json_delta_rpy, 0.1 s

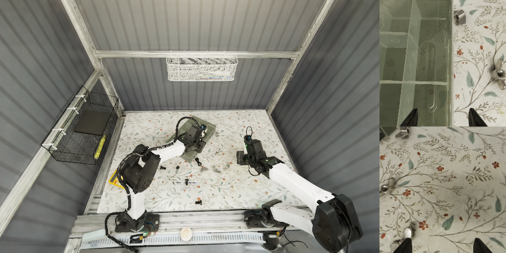R 294 -242 116, 63 0 -77, 1 -100 0, 59. L 391 -10 97, 52 -39 -75, -60 -80 0, 50. Camera -118 68 880, 63 -2 -77, -3 -100 0

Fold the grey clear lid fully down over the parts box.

{"left": {"position": {"x": 0.5, "y": -0.2, "z": 0.8}, "rotation": {"roll": 0.1, "pitch": -0.1, "yaw": 0.0}, "grip": 0.52}}
